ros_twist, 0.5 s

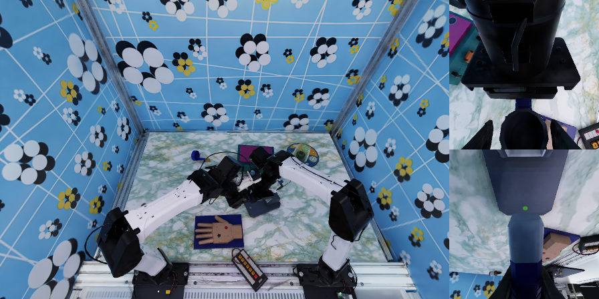R 257 -41 114, -15 36 -92, -93 -37 0, 25. L 241 -2 188, 25 -57 -78, -93 -37 -2, 60. Camera -119 67 883, 64 0 -77, 1 -100 0

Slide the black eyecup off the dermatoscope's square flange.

right_twist: {linear: {x: 0.001, y: 0.000, z: 0.000}, angular: {x: 0.00, y: 0.00, z: 0.00}}
right_gripper: {position: 0.000}
left_twist: {linear: {x: 0.000, y: 0.001, z: 0.000}, angular: {x: 0.00, y: 0.00, z: 0.00}}
left_gripper: {position: 0.000}
